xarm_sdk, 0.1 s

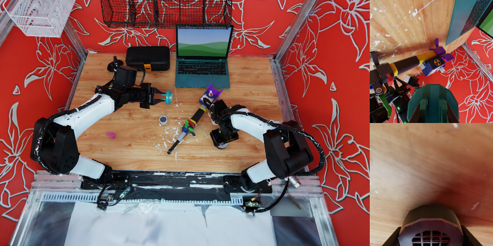R 188 -203 19, -4 -1 -100, 35 -94 -1, 62. L 327 69 173, 32 -77 -55, 82 -6 57, 26. Camera -154 -33 869, 46 0 -89, 2 -100 1
right.set_servo_cartesian([187.5, -203.1, 19.2, -179.5, 2.2, 20.6])
right.set_gripper_position(545)
left.set_servo_cartesian([327.2, 69.1, 172.9, 134.3, 37.8, 53.7])
left.set_gripper_position(229)

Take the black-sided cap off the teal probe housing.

right.set_servo_cartesian([191.2, -201.5, 18.2, -179.3, 0.9, 20.5])
right.set_gripper_position(483)
left.set_servo_cartesian([327.2, 69.1, 172.9, 134.3, 37.9, 53.7])
left.set_gripper_position(132)
